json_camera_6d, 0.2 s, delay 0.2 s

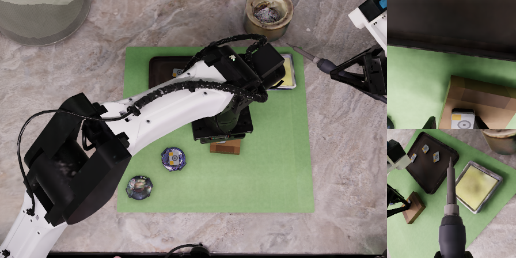R 251 -97 806, -76 4 65, 58 -40 71, 18. L 44 10 870, -2 34 94, 99 -13 7, 34. Camera 859, -1 -32 -95
{"right": {"position": [0.251, -0.097, 0.806], "rotation": [-0.285, -0.916, -0.284, 0.585, -0.401, 0.705], "gripper": 0.018}, "left": {"position": [0.044, 0.010, 0.870], "rotation": [-0.148, -0.931, 0.332, 0.989, -0.132, 0.071], "gripper": 0.034}}

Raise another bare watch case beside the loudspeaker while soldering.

{"right": {"position": [0.247, -0.091, 0.806], "rotation": [-0.312, -0.904, -0.293, 0.597, -0.426, 0.680], "gripper": 0.000}, "left": {"position": [0.036, 0.000, 0.827], "rotation": [-0.216, -0.934, 0.284, 0.975, -0.222, 0.012], "gripper": 0.038}}
